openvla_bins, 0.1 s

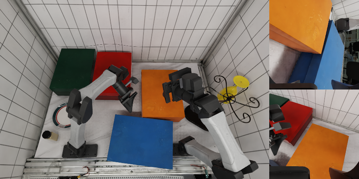R 182 16 754, -33 -32 89, 91 -36 21, 74. L -36 112 855, 60 74 31, 27 18 -95, 74. Camera 959, 1 -46 -89

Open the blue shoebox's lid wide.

128 128 128 128 128 128 255 132 131 131 126 132 129 255
